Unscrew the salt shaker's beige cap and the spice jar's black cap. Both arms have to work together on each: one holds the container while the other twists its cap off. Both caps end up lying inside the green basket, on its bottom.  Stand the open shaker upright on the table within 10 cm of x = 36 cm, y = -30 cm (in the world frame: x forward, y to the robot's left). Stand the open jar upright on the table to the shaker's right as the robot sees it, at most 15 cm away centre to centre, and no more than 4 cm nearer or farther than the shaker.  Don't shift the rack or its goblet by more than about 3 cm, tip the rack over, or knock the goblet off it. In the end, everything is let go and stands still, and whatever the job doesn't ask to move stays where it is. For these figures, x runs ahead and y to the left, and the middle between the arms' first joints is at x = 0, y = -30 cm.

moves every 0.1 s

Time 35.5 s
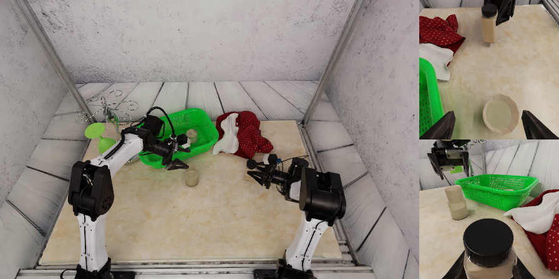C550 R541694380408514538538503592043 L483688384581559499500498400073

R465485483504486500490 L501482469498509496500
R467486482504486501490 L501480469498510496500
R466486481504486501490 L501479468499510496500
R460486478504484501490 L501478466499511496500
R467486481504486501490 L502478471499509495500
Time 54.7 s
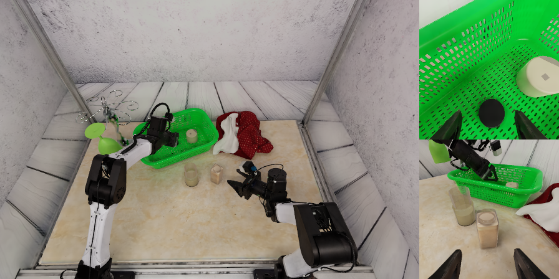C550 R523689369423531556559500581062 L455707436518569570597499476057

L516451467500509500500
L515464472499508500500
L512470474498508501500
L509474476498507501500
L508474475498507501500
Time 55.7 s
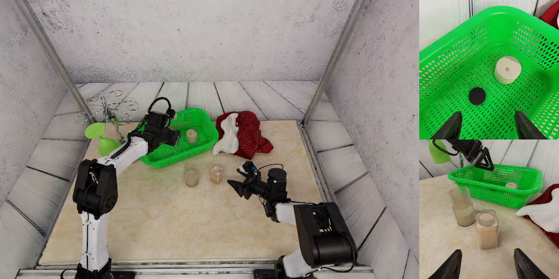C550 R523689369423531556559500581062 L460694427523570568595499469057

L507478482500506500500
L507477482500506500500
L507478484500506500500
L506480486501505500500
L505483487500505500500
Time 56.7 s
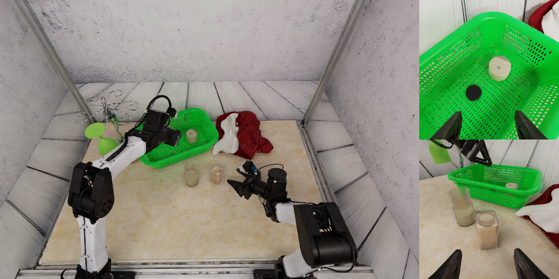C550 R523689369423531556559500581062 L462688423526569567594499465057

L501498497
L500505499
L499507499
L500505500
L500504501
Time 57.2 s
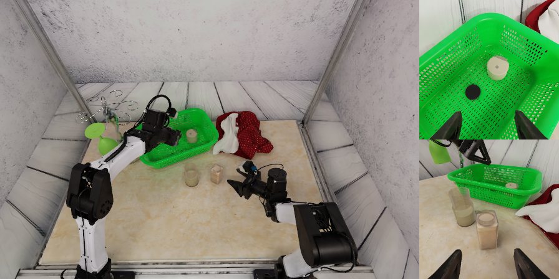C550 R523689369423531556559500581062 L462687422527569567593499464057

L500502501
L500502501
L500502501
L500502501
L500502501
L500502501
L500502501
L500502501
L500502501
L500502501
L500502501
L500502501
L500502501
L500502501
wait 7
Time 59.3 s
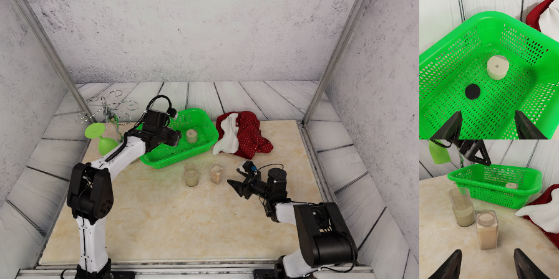C550 R523689369423531556559500581062 L462688422526570567593499464057

hold
hold
hold
hold
hold
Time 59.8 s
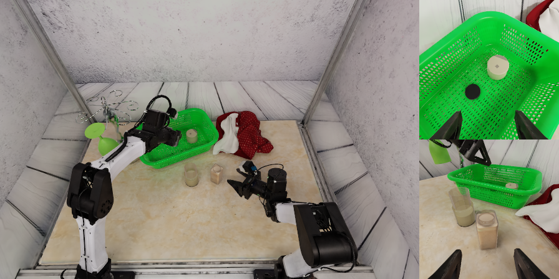C550 R523689369423531556559500581062 L462688422527570567593499464057

done
